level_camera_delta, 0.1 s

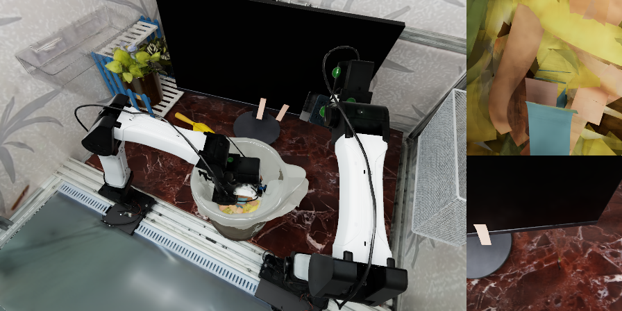R 247 463 447, 21 67 71, 93 8 -36, 94. L -10 706 321, 12 99 -1, -13 0 -99, 17. Camera 811, 0 82 57, 100 0 0

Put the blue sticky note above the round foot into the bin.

R500500500 L500493500500500500525
